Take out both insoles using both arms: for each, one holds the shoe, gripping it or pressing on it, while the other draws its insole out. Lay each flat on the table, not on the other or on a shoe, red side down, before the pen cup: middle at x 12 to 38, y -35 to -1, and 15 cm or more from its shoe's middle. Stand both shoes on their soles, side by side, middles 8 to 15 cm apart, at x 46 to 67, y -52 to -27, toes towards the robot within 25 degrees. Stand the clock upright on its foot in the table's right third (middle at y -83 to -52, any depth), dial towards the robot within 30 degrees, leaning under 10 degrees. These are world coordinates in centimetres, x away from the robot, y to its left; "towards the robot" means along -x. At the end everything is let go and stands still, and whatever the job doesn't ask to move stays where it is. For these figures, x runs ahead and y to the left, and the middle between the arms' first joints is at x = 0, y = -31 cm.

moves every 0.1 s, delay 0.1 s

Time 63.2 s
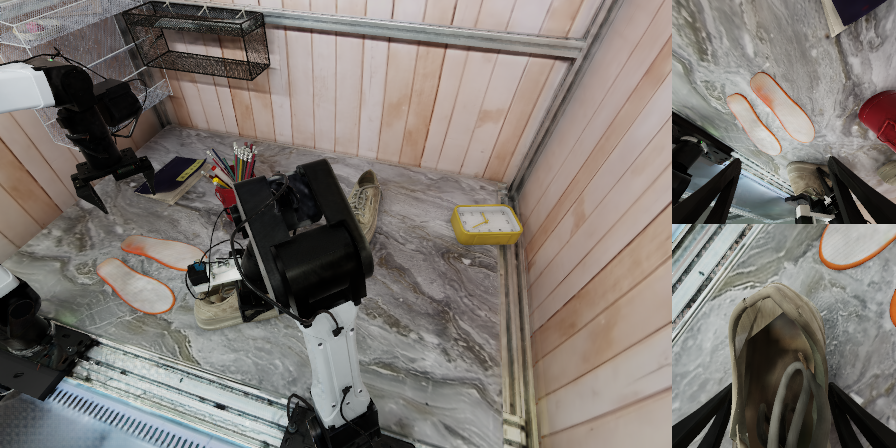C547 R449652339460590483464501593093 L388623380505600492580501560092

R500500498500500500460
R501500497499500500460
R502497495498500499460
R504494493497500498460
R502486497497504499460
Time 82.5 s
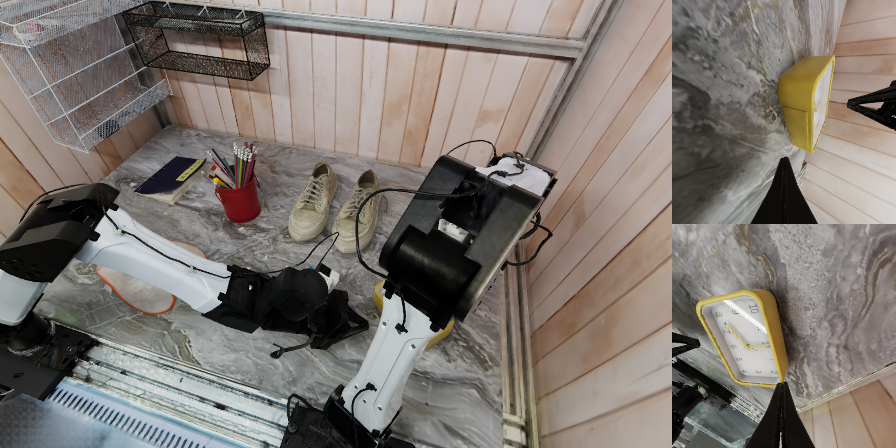C547 R551639337479598492592522532001 L512650325582555516554416511000

R494509508498486507500 L505509505500493502500
R496515516497484508500 L509513505500492503500
R498522519497486508500 L513515503499492502500
R499525518497489508500 L513515502499493502500
R499524510497493507500 L510515501499495502500
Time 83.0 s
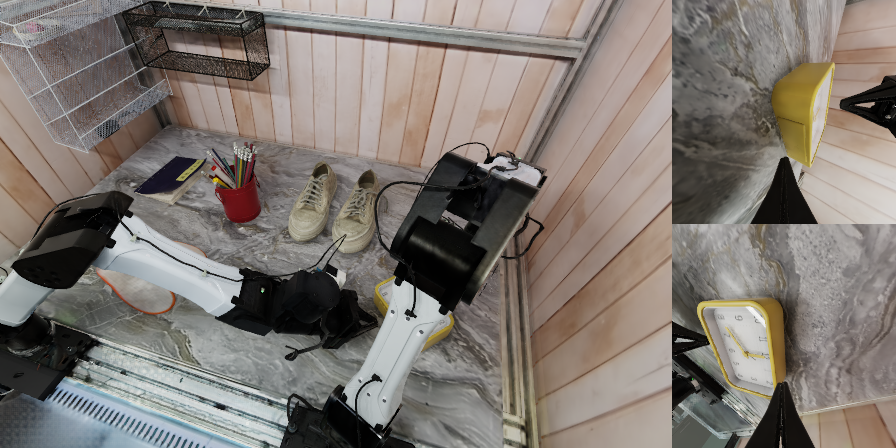C547 R550643342474595486584530545001 L517652327582554521552416513000

R499523505496496507500 L507515500499496502500
R498519502497498505500 L503515500499497503500
R498516502498500504500 L501516500499497503500
R496511500 L499514500499498503500
R493509498 L498512500499498503500
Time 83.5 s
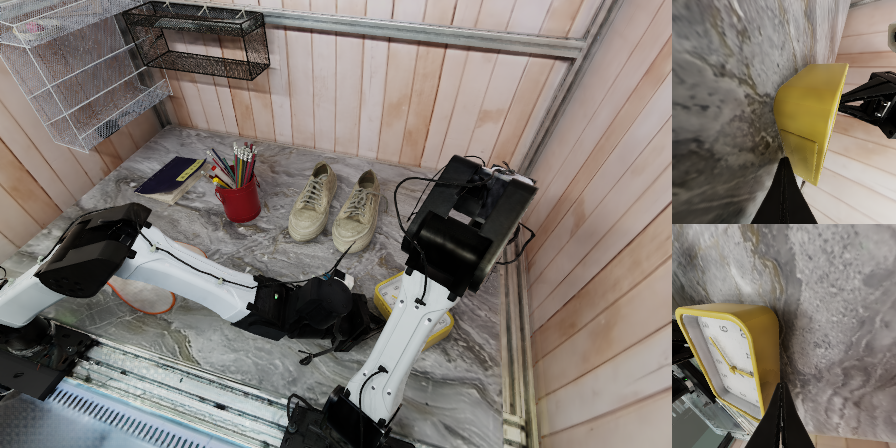C547 R549650343468593481580538546001 L521656328581554523552416514000

R488507494 L498508500499498502500
R486503493499500501500 L498505499
R488497495 L497504499
R489492496 L497504500
R488491495 L497504500
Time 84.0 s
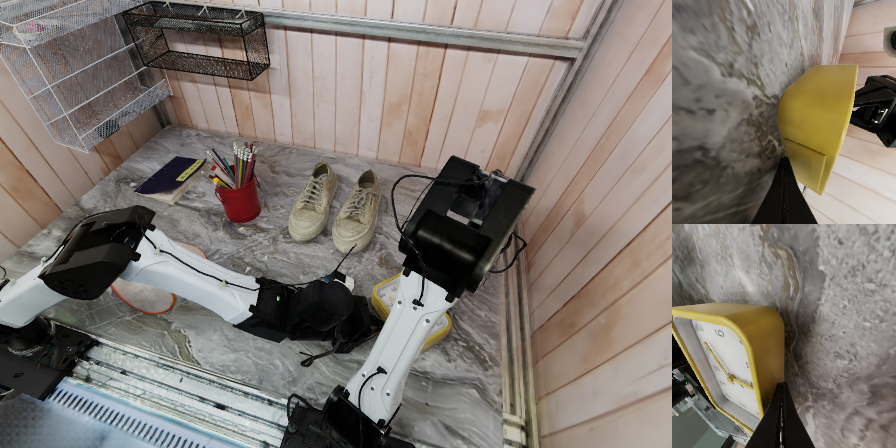C547 R545653340466592480580539546001 L521658328581554523552416515000

R487491494 L497504500
R487493493497500502500 L497504500
R488494493497500503500 L498504500
R488494493496500503500 L498504500
R488494492496500503500 L498504500
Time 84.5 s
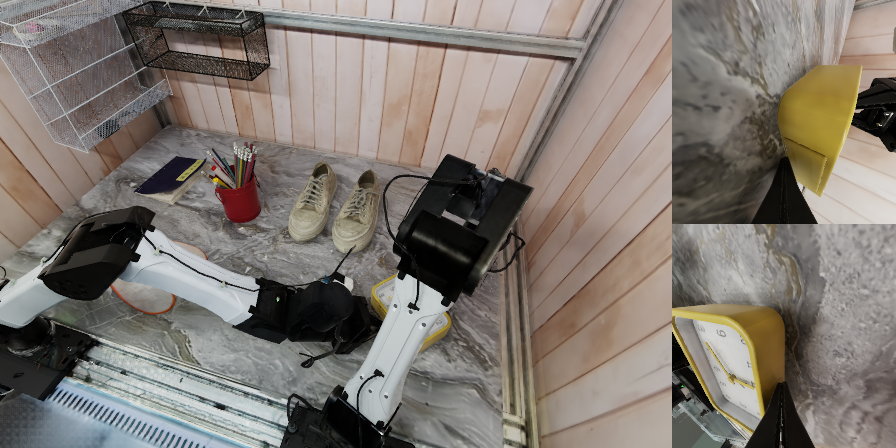C547 R545652341469593483580536548001 L521658328580554524552416516000

R489494492496500503500 L498503500
R489494492496500504500 L498504500
R489495492496500504500 L498504500
R490496492496500504500 L498504500
R490496492496501504500 L499503499
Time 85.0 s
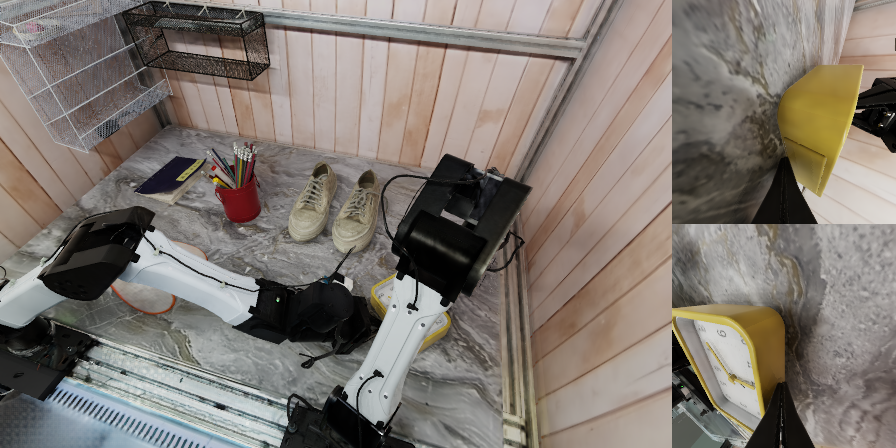C547 R545652341470594483580535548001 L521658328580554525552416516000

R490496492496501504500 L499504499
R491497492496500504500 L499503498
R491498492496500504500 L499503499
R491499493496500504500 L499503499
R491499493496500504500 L499503499
R495499495498501500500 L499503498
R498499498500502496500 L499503498
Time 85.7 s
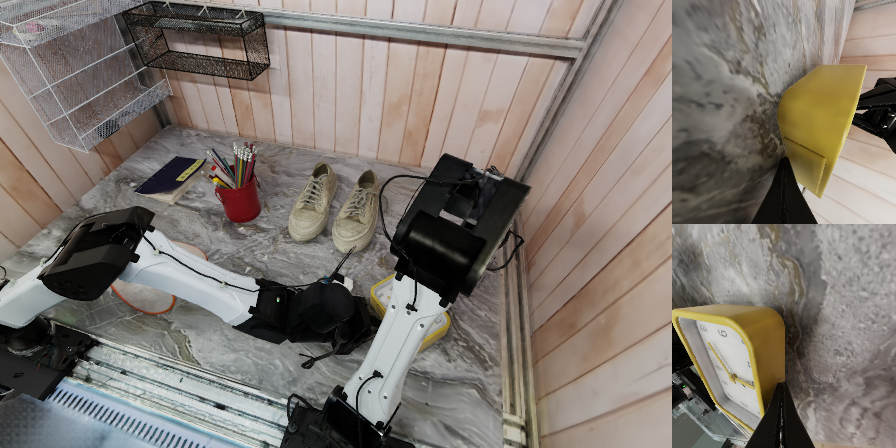C547 R544651341470594483581534548001 L521658328580555525552416516000

R497493497503502491500 L499503498
R495489497506502487500 L499503498
R493484495508502483500 L498503498
R492483494509502481500 L498503498
R489484492509502481500 L498503497
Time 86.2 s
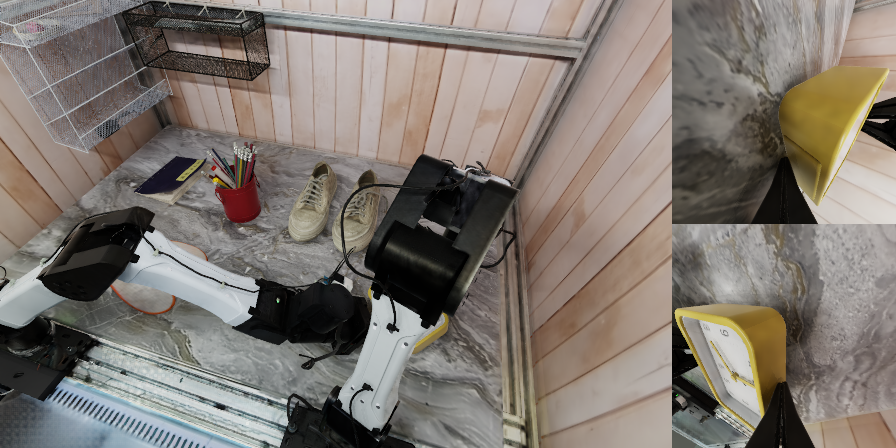C547 R543645339486599491586516549001 L521658328580555525552416516000

R488486490509502481500 L497502497
R487489488508503482500 L496502497
R487492487508503483500 L495501496500501500500
R486495487506503485500 L492501495
R483497488506503487500 L490501495
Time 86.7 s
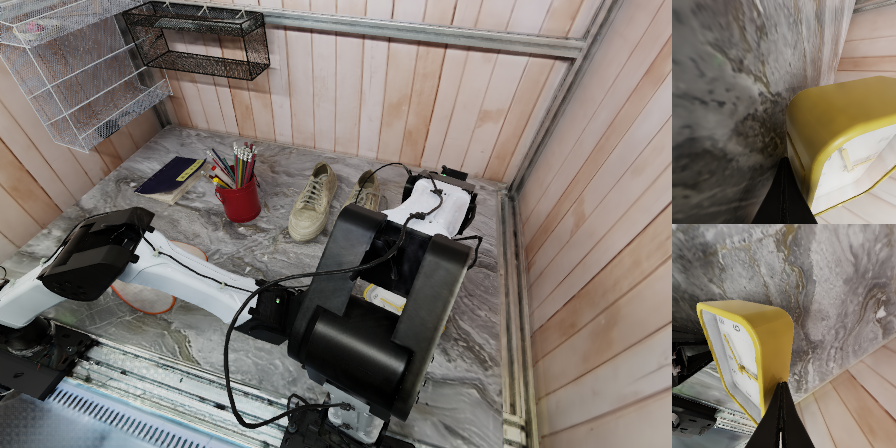C547 R536635334517598507586481547001 L521658328580554526551416517000

R479499489505502490500 L487501494
R477500489505501493500 L485500492
R476503488503501496500 L483500490
R475504487502500498500 L482501489
R475506488 L482501489
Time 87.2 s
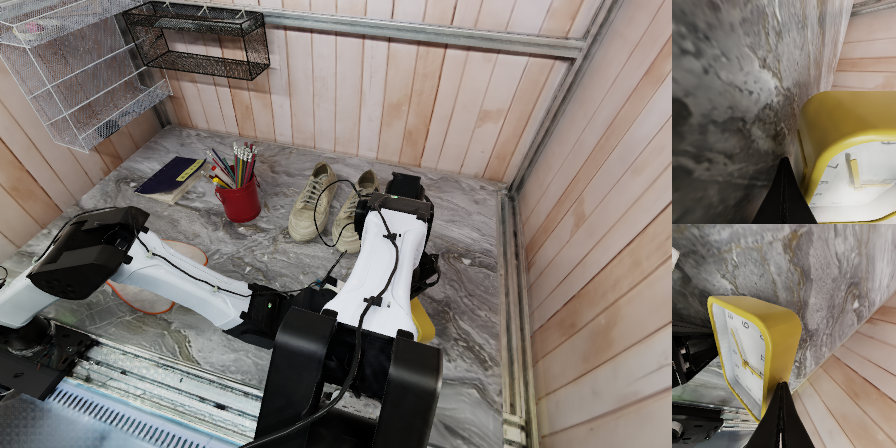C547 R529631329532593516582464545001 L517658326580553527551415516000

R475507488498500503500 L482501489
R478508489497500506500 L480499488499501502500
R480508491497499507500 L478498487499501503500
R486503496498500506500 L474493486499500503500
R491500502499500504500 L471489484500500504500
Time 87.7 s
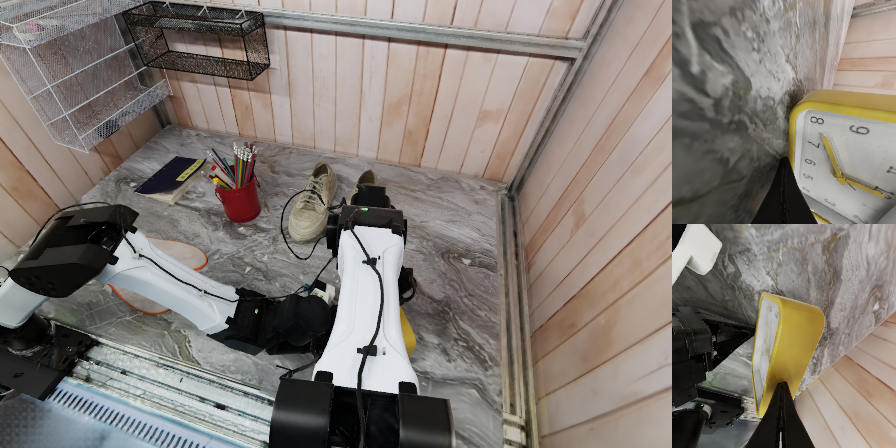C547 R519632322528595512581470551001 L511658324580554527551416517000

R492495506500499506508 L467479482500500503500
R491492507499497509508 L464470480
R493488512498498512538 L462456479500500499514
R498484519499499514534 L463443479499500495509
R506482529502502513540 L457438483499500493536
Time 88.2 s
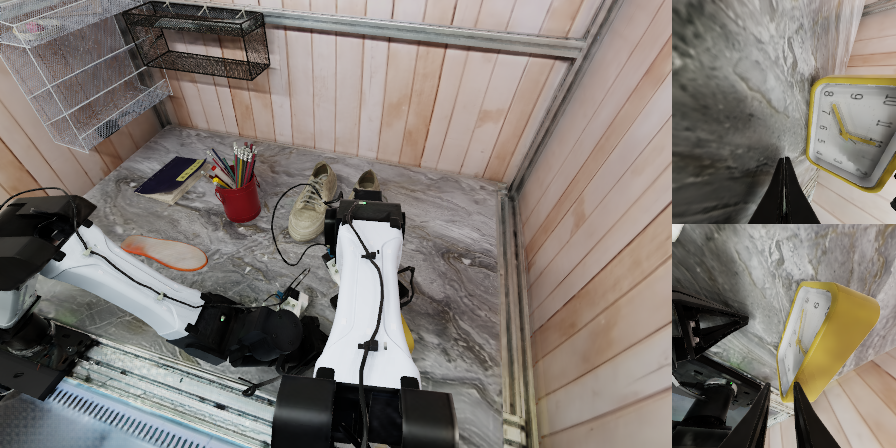C547 R513631315512599498583491555042 L495653315575560526559420516011

R512484533503503512538 L450441487499499493529
R514488533505502507540 L444453493500499495540
R515492532507501504522 L444461496500500496540
R513494530509500500508 L457470498500500496540
R514495529510500498500 L469475498499500495523
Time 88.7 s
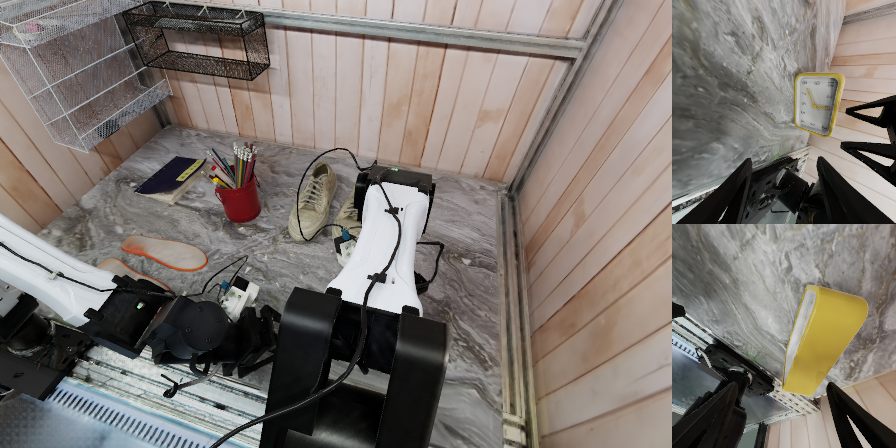C547 R513628317496599490586508550093 L474637311577559525557419515083

R514496529511499496500 L485482498499500495510
R515497529511499495500 L492488499499500496500
R515497530511500495500 L497489499500500496500
R515497530511500495500 L498488499500500496500
R515498528511500495500 L498488499500500496500
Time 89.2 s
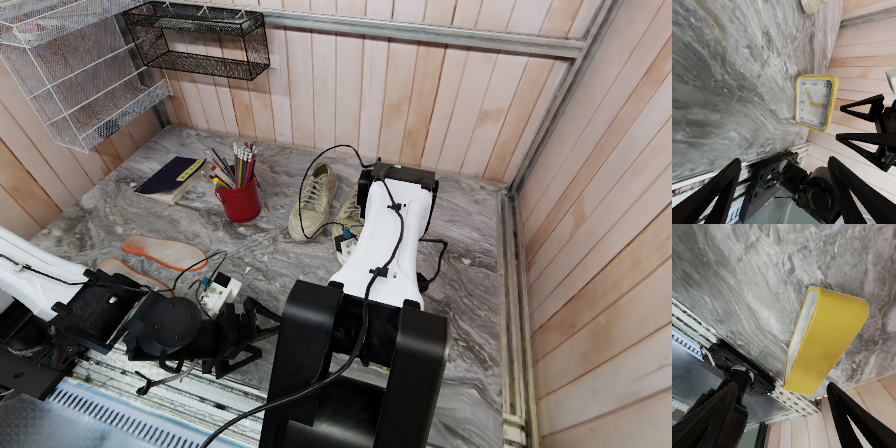C547 R513627318496599490586509550093 L471636311577558525556419515092

R512499524510500495500 L498488499499500496500
R510500519508500496500 L498488499499500496500
R507500515507500496500 L500490499499500496500
R505500511505500497500 L501494499
R503500506503500498500 L502498499
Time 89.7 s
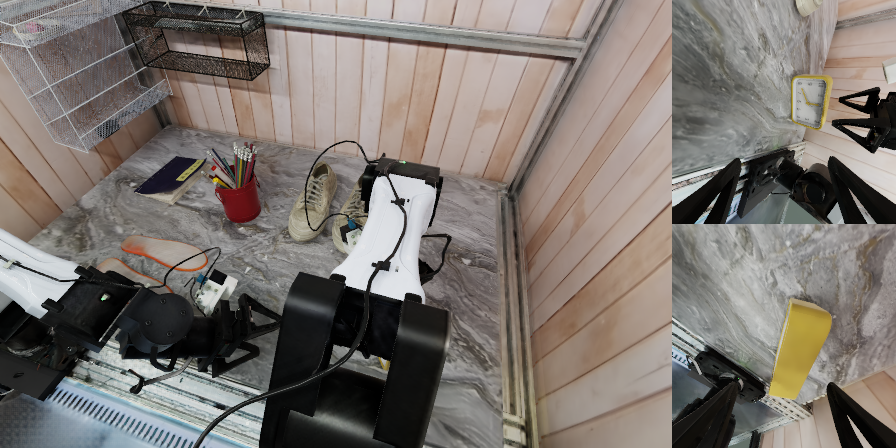C547 R516627323499600497586502551093 L470633311579556525554417515092

R501500502
hold
hold
hold
hold
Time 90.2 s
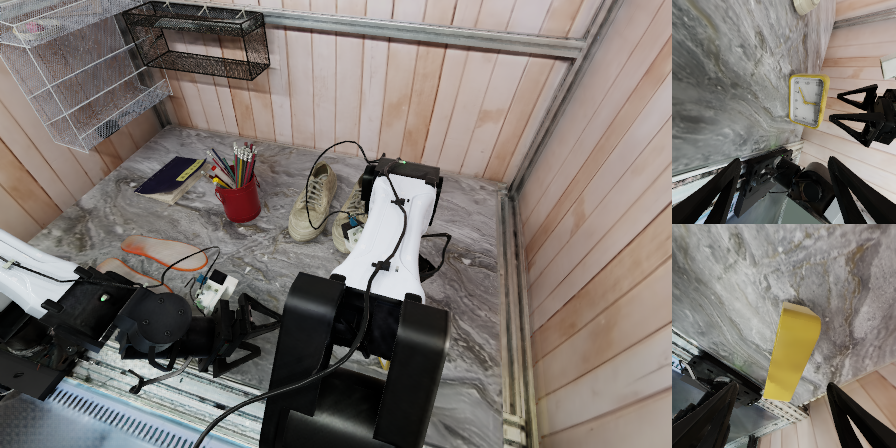C547 R517627324500600500586500551093 L470632311580555525553416516092

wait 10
R501501501500508501500
R503501504502516500500
R505505507503519500500
R507509509504519500500
R507517509504515500500
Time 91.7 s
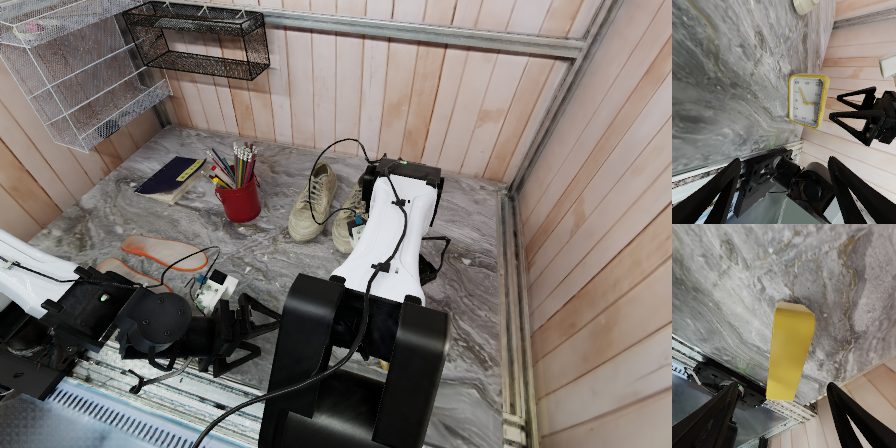C547 R517627324501600500591499541093 L471632311580555525553416516092

R506523508503511500500
R503527505501507500487
R501527503500504501487
R500522503500502501488
R501517503500502501495
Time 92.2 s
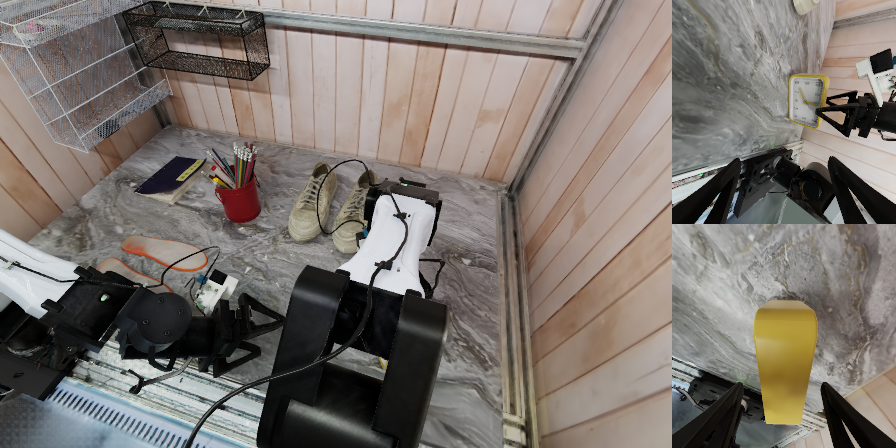C547 R518636323500600498595500531078 L471632311580555525553416516092

R501510505
R501507505
R501505504500501500460
R500505502499501501460
R500502500499500501460
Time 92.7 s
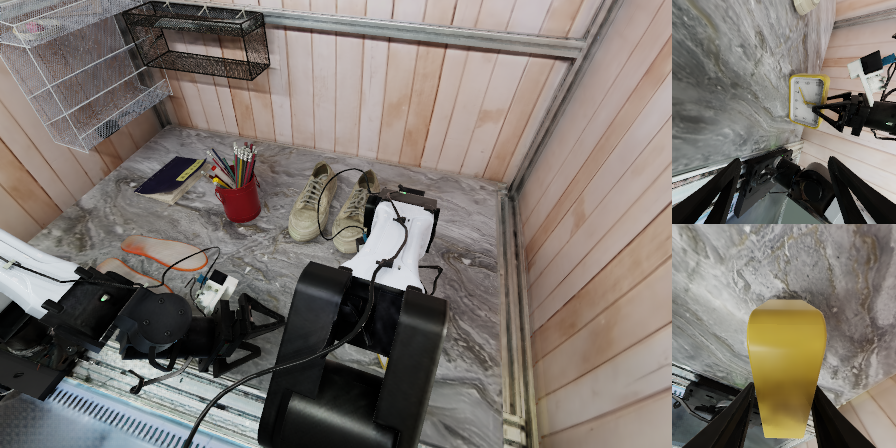C547 R518638323500600499595500531050 L471632311580555525553416516092

R499500498498500501460
R499495500498494501460
R499491501499489501460
R500488502500478501490
R502486506502469500490
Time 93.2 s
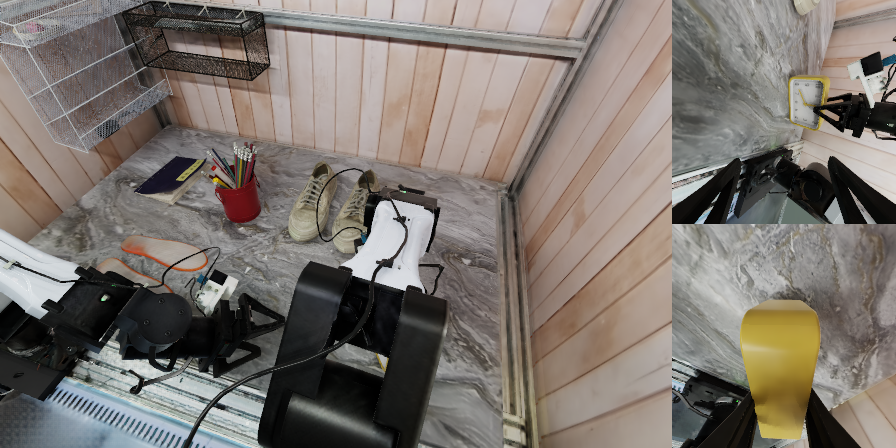C547 R518637322500600497593501536043 L471633311580555525553417516092

R502489506502460500490
R501491505502454500490
R501494504502451500490
R501494504502449500490
R502494505503455500490
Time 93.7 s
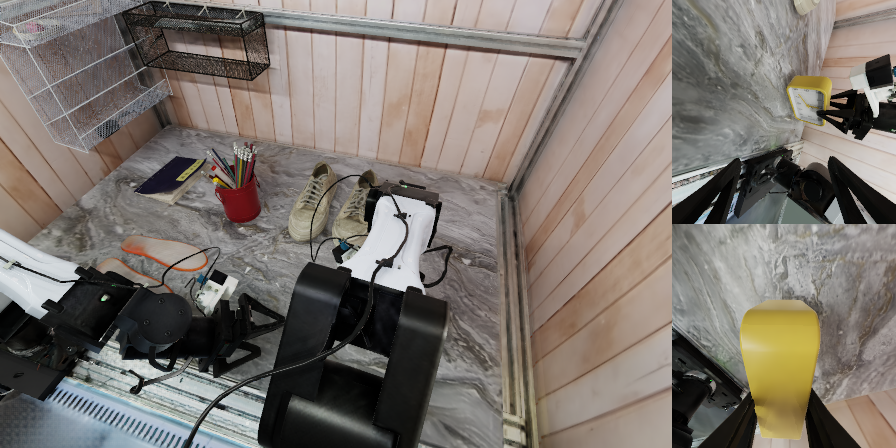C547 R518635322500600497566502575043 L471633311580555525553417516092

R502495505503461500490
R502497506503472500490
R502500506503480500490
R502503506503488500490
R502506505503493500490
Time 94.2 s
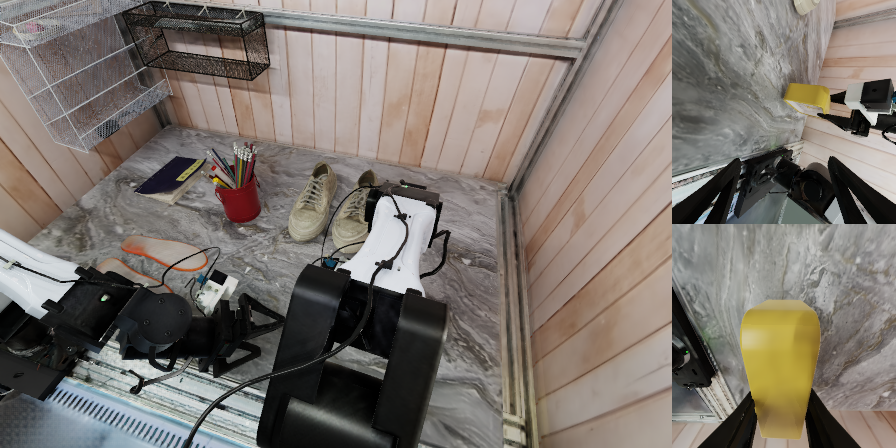C547 R519635323500600498533502594043 L471633311580555525553417516092

R501508503502496500490
R500508502
R500506503501499500490
R500504503
R500502504
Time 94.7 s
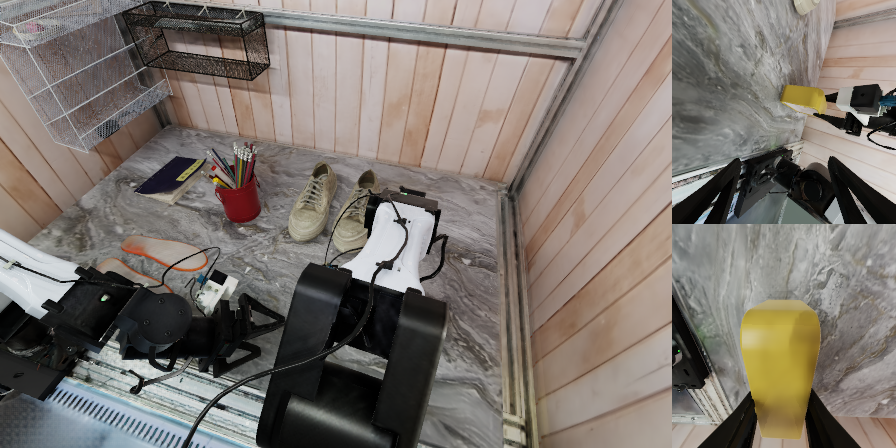C547 R518638322500600498530502596043 L471633311580555525553417516092

R501502504
R501502503
R501502503
R500502504
R500502504
R501502503
R501502503
R501502503
R500502502501499500538
R499502501500499501538
R498499498498499501532
R496495492496499502500
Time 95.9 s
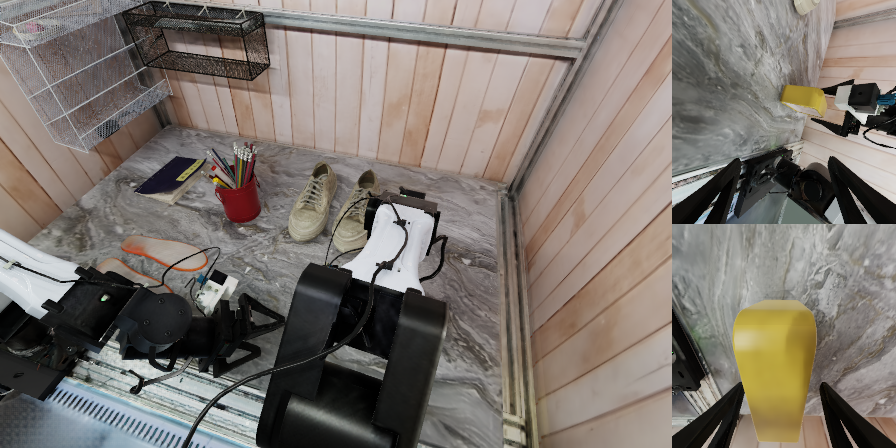C547 R519639323501600500529500596079 L471633311580555525553417516092

R493487489495499504500
R491480486494498506500
R491468489495498508505
R492460492498498509505
R496457495500500509509
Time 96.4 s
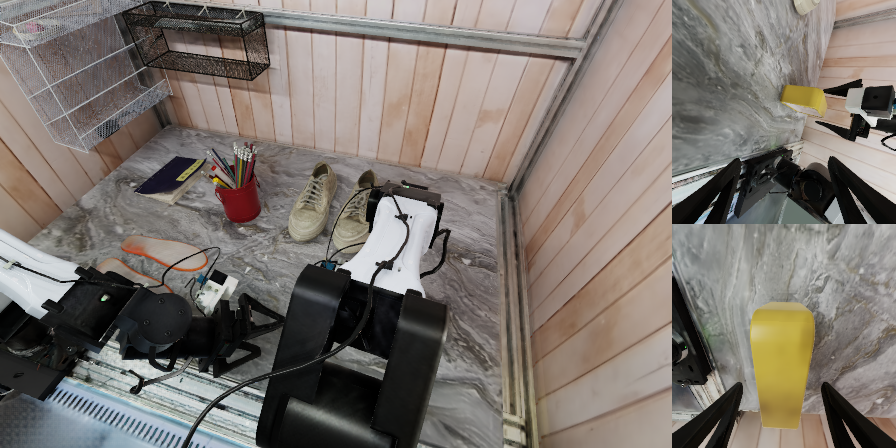C547 R518634323497600499527502596083 L471633311580555525553417516092

R498458495501501508507
R498467495500501507506
R497475494499500505500
R495485492497500505500
R494491491496500504500
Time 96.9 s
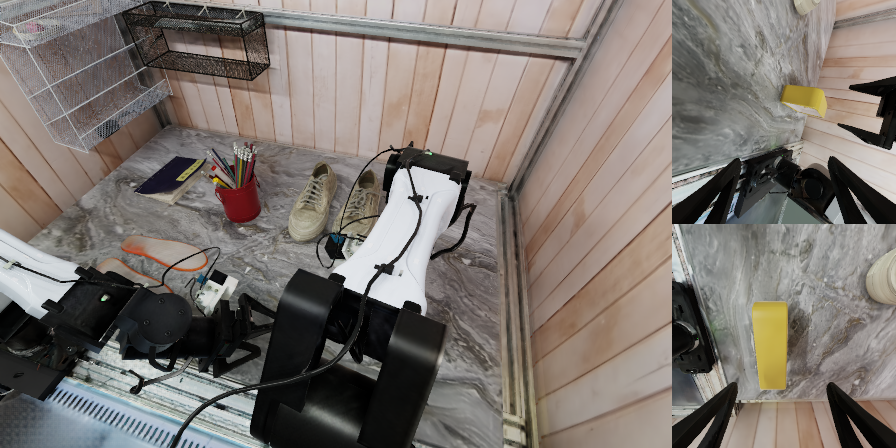C547 R520621325493600506529497596093 L470633311580555525553417516092

R494493492496500504500
R495494492497500503500
R495494493497500503500
R496494494497500503500
R496495494497500502500
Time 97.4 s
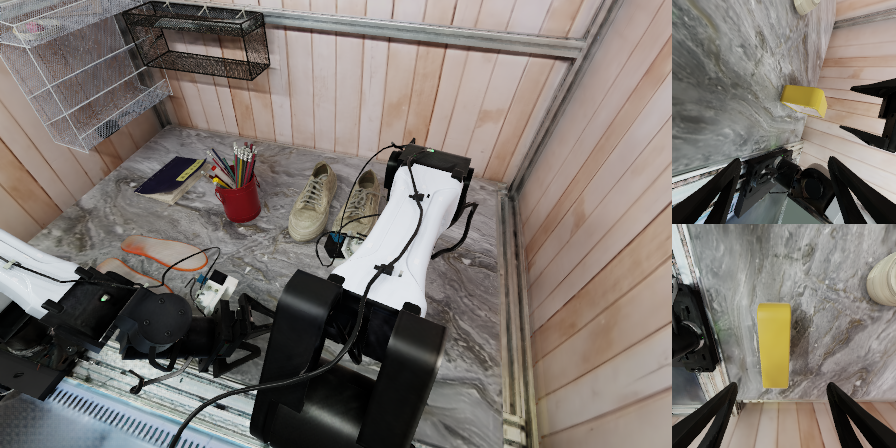C547 R519621325492600505529498596093 L470633311580555525553417516092

R497497495
R498500496
hold
hold
hold
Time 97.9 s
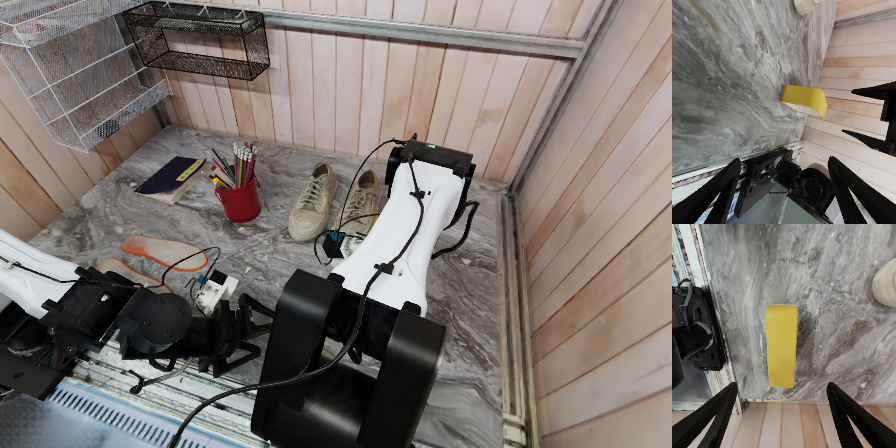C547 R519620323490599502529501596093 L470633311580555525553417516092

hold
hold
hold
hold
hold
